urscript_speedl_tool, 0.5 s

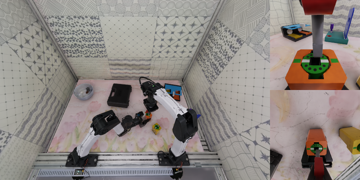R 109 723 395, -1 100 0, 41 0 -91, 11. L 105 830 397, 90 6 44, 44 2 -90, 52. Camera 878, 0 78 63, 100 -1 0

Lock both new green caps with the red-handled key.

speedl(in_tool([0.000, 0.000, 0.001, 0.00, -0.01, 0.01]), a=5) # right
rq_move(255) # right
speedl(in_tool([0.000, 0.000, 0.000, 0.00, 0.00, 0.00]), a=5) # left
rq_move(145) # left
